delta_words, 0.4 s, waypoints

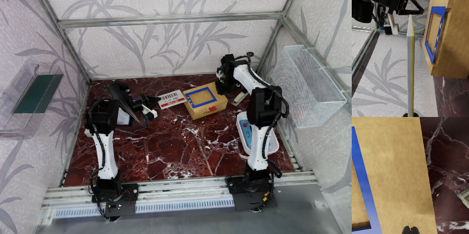R 243 760 682, -5 97 26, 98 0 20, 0. L -102 742 627, 93 -1 36, 5 99 -11, 3. Camera 872, -1 82 57, 100 2 0

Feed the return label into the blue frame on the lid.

R right 0 open 1 L right 7 down 51 near 5 tipaway 7 tipleft 4 close 3
